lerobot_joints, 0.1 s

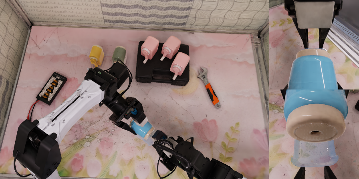R joints 57 55 30 -16 2 1, 170 -58 134, 44 61 -66, 81 -59 1, 29. L joints -32 110 90 -76 53 98, 224 14 177, -47 -66 -58, -81 59 -1, 56. Camera 77 22 911, 35 1 -94, 5 -100 0
{"right_j1.pos": 56.7, "right_j2.pos": 54.9, "right_j3.pos": 30.2, "right_j4.pos": -15.8, "right_j5.pos": 2.2, "right_j6.pos": 0.6, "right_grip.pos": 31, "left_j1.pos": -31.6, "left_j2.pos": 109.6, "left_j3.pos": 89.9, "left_j4.pos": -75.8, "left_j5.pos": 53.0, "left_j6.pos": 97.6, "left_grip.pos": 60}

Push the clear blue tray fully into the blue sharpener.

{"right_j1.pos": 56.4, "right_j2.pos": 58.4, "right_j3.pos": 32.8, "right_j4.pos": -13.1, "right_j5.pos": 2.1, "right_j6.pos": 0.4, "right_grip.pos": 29, "left_j1.pos": -31.6, "left_j2.pos": 109.6, "left_j3.pos": 89.9, "left_j4.pos": -75.8, "left_j5.pos": 53.0, "left_j6.pos": 97.6, "left_grip.pos": 16}
